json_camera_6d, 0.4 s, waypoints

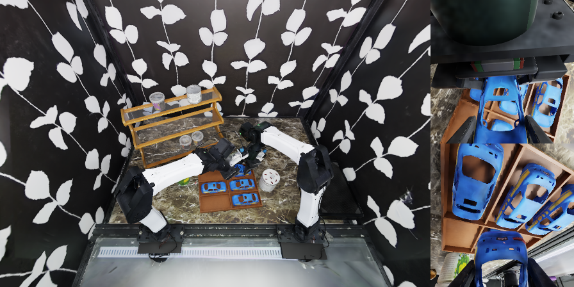R 132 122 855, -30 74 60, 50 66 -57, 50. L 85 118 809, 53 28 80, 45 71 -54, 50. Camera 873, 1 -61 -79
{"right": {"position": [0.132, 0.122, 0.855], "rotation": [0.814, -0.133, 0.565, 0.500, 0.656, -0.566], "gripper": 0.050}, "left": {"position": [0.085, 0.118, 0.809], "rotation": [0.723, -0.644, -0.251, 0.445, 0.712, -0.543], "gripper": 0.050}}

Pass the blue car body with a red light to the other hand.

{"right": {"position": [0.132, 0.122, 0.855], "rotation": [0.814, -0.137, 0.564, 0.500, 0.660, -0.561], "gripper": 0.067}, "left": {"position": [0.085, 0.118, 0.809], "rotation": [0.723, -0.644, -0.252, 0.444, 0.711, -0.544], "gripper": 0.007}}
